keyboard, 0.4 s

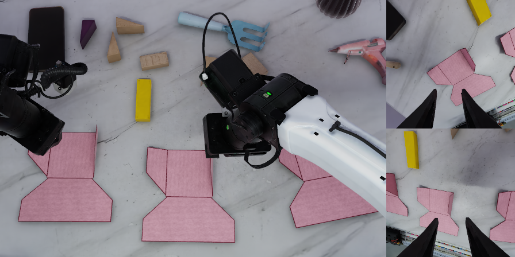R 69 741 280, -19 97 15, 98 18 12, 48. L -245 743 298, 11 98 16, 82 0 -57, 45. Camera 850, 2 92 38, 100 -2 0

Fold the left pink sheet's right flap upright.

R> d32 r4 s4 q1 l3
